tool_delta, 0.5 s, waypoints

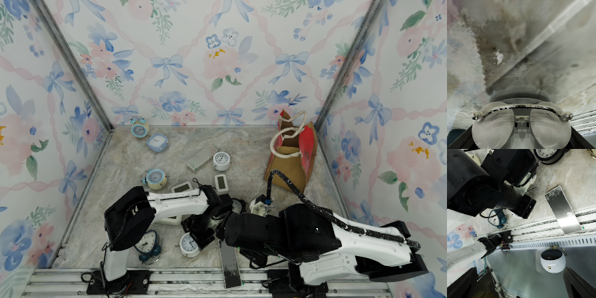R 29 581 171, -44 86 25, 78 51 -36, 91. L -100 848 246, -25 94 -24, 69 0 -73, 76. Camera 877, 1 78 63, 100 -1 0

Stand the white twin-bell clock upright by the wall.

R453474547548510465501 L484499458500500500487
